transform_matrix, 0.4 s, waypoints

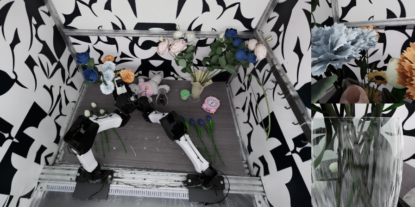R 480 214 96, 43 90 -2, 90 -43 0, 81. L 450 209 294, 86 49 14, 49 -87 -1, 46. Camera -164 -40 997, 56 3 -83, 5 -100 0
right matrix: 0.004 0.903 0.430 0.480 0.016 -0.430 0.903 0.214 1.000 0.003 -0.017 0.096; gripper: 0.081
left matrix: -0.114 0.494 0.862 0.450 -0.081 -0.869 0.487 0.209 0.990 -0.015 0.139 0.294; gripper: 0.046

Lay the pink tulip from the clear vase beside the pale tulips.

right matrix: 0.016 0.904 0.427 0.480 0.026 -0.428 0.904 0.214 1.000 -0.003 -0.030 0.096; gripper: 0.073
left matrix: -0.118 0.498 0.859 0.449 -0.086 -0.867 0.491 0.209 0.989 -0.016 0.145 0.292; gripper: 0.041
